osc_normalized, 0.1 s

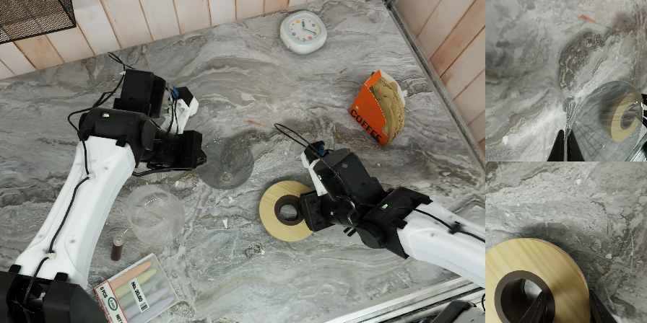R 297 -180 29, 41 21 -89, 7 -98 -20, 40. L 429 -1 78, -1 -52 -85, -42 -78 48, 5. Camera 150 2 756, 34 -11 -93, -30 -95 0

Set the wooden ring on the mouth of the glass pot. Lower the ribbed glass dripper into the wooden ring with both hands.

[0.000, 0.000, 0.000, 0.000, 0.000, 0.000, 1.00, -0.002, 0.006, 0.014, 0.010, 0.000, 0.000, 1.00]
